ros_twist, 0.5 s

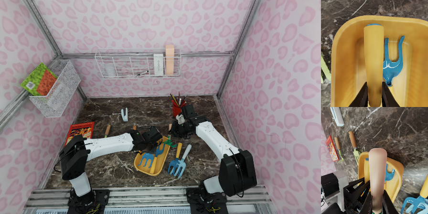R 279 -133 156, 22 59 -78, -17 -76 -63, 16. L 233 -16 78, 35 -16 -92, -31 -95 5, 18. Camera -152 -79 873, 66 0 -75, -2 -100 -2

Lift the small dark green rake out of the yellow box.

right_twist: {linear: {x: 0.018, y: -0.036, z: 0.012}, angular: {x: 0.20, y: -0.01, z: 0.03}}
right_gripper: {position: 0.000}
left_twist: {linear: {x: 0.001, y: -0.001, z: -0.042}, angular: {x: 0.01, y: 0.01, z: 0.00}}
left_gripper: {position: 0.000}
